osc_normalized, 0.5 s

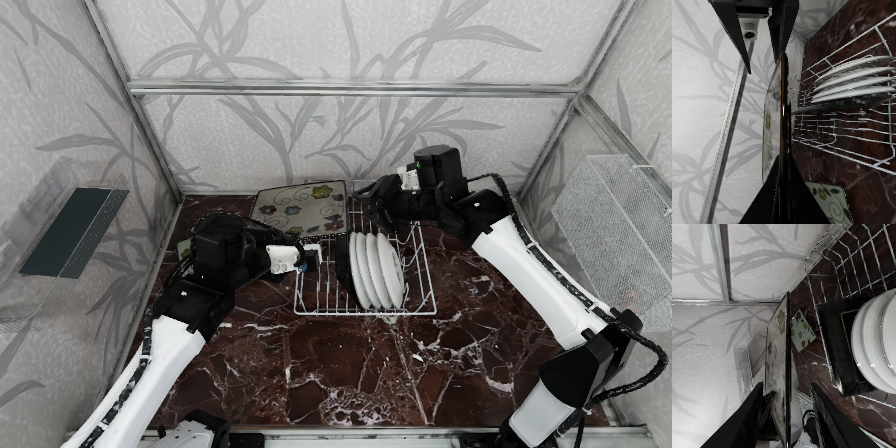R 384 2 346, 48 73 -49, -21 -45 -87, 47. L 317 140 322, 74 -57 -35, -51 -14 -85, 7. Camera -117 65 882, 64 -1 -77, 0 -100 1

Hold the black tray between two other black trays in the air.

[0.103, 0.210, -0.123, 0.033, 0.011, -0.003, 0.01, -0.002, -0.003, 0.001, 0.000, 0.000, 0.000, 1.00]
